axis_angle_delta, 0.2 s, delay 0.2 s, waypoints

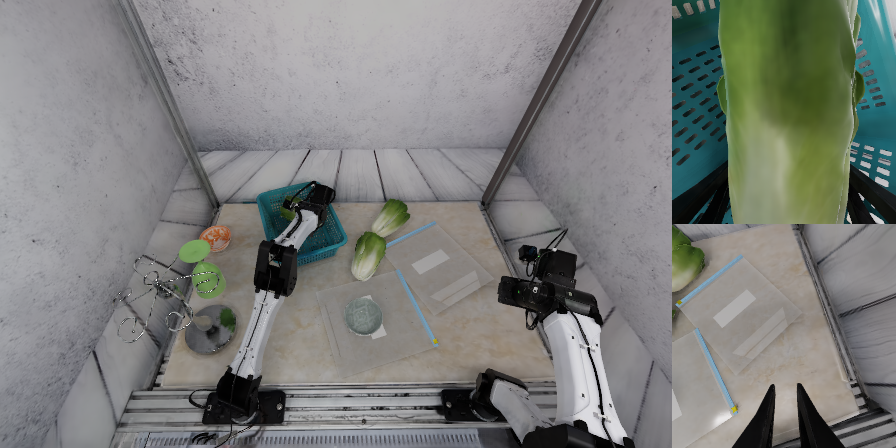R 231 -383 195, 55 -14 -82, -26 -97 0, 24. L 636 171 49, 64 24 -73, 75 -39 53, 95. Camera -134 73 878, 66 -1 -75, -1 -100 0

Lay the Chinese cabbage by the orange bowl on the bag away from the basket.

right position: 0.0 0.0 0.0; rotation: 0.06 0.67 0.74 0.3; gripper: 2.4
left position: 0.1 -0.3 0.3; rotation: -0.18 0.67 -0.72 2.0; gripper: 5.3
